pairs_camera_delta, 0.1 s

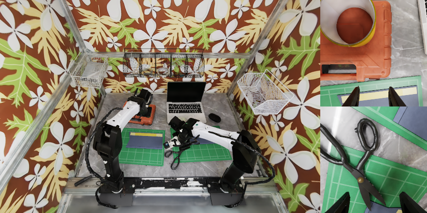R 119 240 830, -10 60 80, -38 -76 52, 68. L -101 54 907, 6 31 95, 98 14 -11, 41. Camera 878, 1 -63 -78

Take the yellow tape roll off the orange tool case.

R: position x=+12 y=-20 z=+2 rotation rx=+2.2 ry=+8.2 rz=+23.8 grip=-1 | L: position x=+12 y=-56 z=+38 rotation rx=+5.3 ry=+3.3 rz=+2.4 grip=-1
